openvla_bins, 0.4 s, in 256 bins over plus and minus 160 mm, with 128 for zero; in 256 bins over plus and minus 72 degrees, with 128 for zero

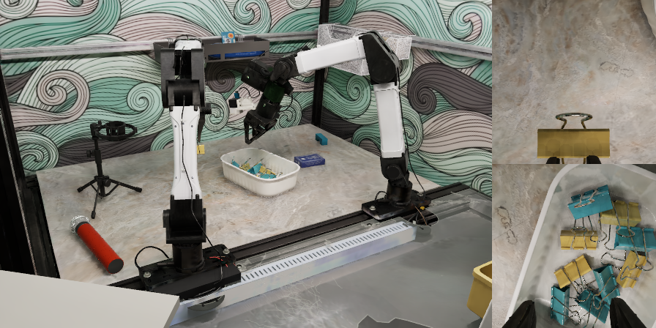R 20 -79 1323, -37 76 53, 48 -33 82, 43. L -144 -76 1255, 3 92 39, 99 -7 9, 19. Camera 603, 0 -92 -39

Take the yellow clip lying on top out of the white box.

129 128 128 128 129 128 120 128 128 128 128 128 128 0
